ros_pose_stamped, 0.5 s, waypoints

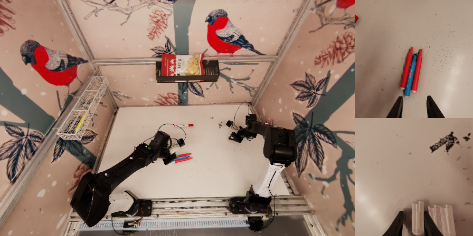R 416 -314 14, 32 37 -87, 76 -65 0, 28. L 241 79 125, 28 -52 -80, -91 -41 -5, 30. Camera -116 63 881, 64 0 -77, -2 -100 -1
right_pose: {position: {x: 0.4161, y: -0.3144, z: 0.0141}, orientation: {x: -0.880, y: -0.401, z: -0.230, w: 0.107}}
right_gripper: {position: 0.0281}
left_pose: {position: {x: 0.2408, y: 0.0795, z: 0.1248}, orientation: {x: 0.793, y: -0.523, z: 0.275, w: 0.149}}
left_gripper: {position: 0.0297}

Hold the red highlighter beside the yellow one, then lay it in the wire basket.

right_pose: {position: {x: 0.4139, y: -0.3153, z: 0.0122}, orientation: {x: -0.883, y: -0.398, z: -0.225, w: 0.107}}
right_gripper: {position: 0.0283}
left_pose: {position: {x: 0.2530, y: 0.0367, z: 0.0458}, orientation: {x: 0.730, y: -0.594, z: 0.280, w: 0.188}}
left_gripper: {position: 0.0301}
